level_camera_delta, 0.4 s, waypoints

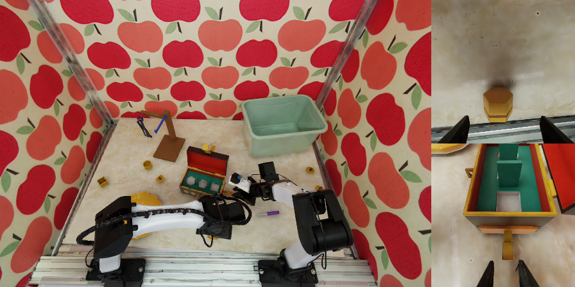R 72 831 369, -74 65 20, 27 2 96, 28. L -11 820 215, 4 99 10, 99 -2 -14, 75. Camera 885, -1 79 61, 100 1 0

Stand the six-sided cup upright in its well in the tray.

R500500500500500500499 L499538502500500500501
